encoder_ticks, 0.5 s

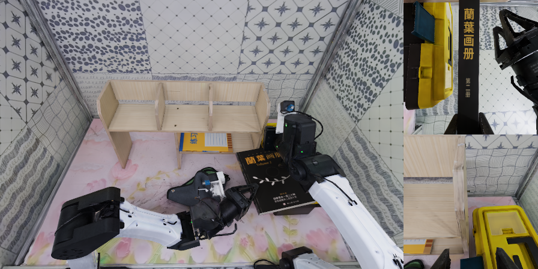R joints 12 60 61 -24 15 6, 357 -268 311, 91 -5 -41, -5 -100 2, 44. L joints -77 105 54 56 -23 -85, 188 -184 232, 60 -80 4, -4 2 100, 17. Camera -117 -17 799, 68 -2 -73, -2 -100 1
2180,2734,2738,1772,2216,2111,44,1170,3243,2659,2680,1782,1078,17

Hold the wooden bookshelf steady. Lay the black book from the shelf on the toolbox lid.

2204,2686,2809,1684,2229,2111,44,1277,3480,3008,2560,2033,1050,0
